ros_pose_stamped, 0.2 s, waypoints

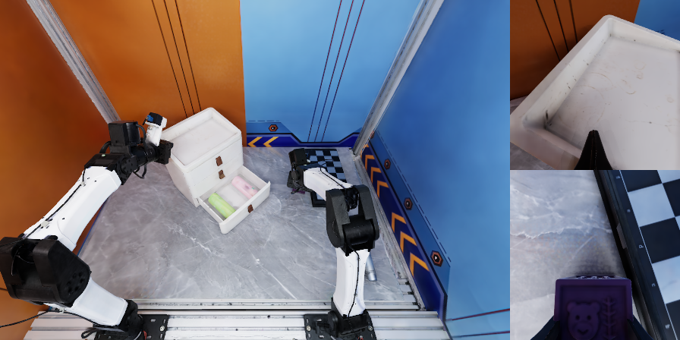R 501 -254 44, 48 -17 -86, -29 -96 2, 48. L 492 232 281, 82 -28 -50, -33 -94 -1, 0. Camera -58 -63 795, 65 0 -76, 0 -100 -1
right_pose: {position: {x: 0.5014, y: -0.2537, z: 0.0439}, orientation: {x: 0.955, y: -0.138, z: 0.258, w: 0.050}}
right_gripper: {position: 0.0481}
left_pose: {position: {x: 0.4922, y: 0.2323, z: 0.2810}, orientation: {x: 0.852, y: -0.149, z: 0.496, w: 0.079}}
left_gripper: {position: 0.0000}

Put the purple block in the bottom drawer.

right_pose: {position: {x: 0.4753, y: -0.1985, z: 0.1127}, orientation: {x: 0.966, y: -0.021, z: 0.259, w: 0.010}}
right_gripper: {position: 0.0033}
left_pose: {position: {x: 0.4895, y: 0.2336, z: 0.2656}, orientation: {x: 0.865, y: -0.147, z: 0.473, w: 0.078}}
left_gripper: {position: 0.0004}
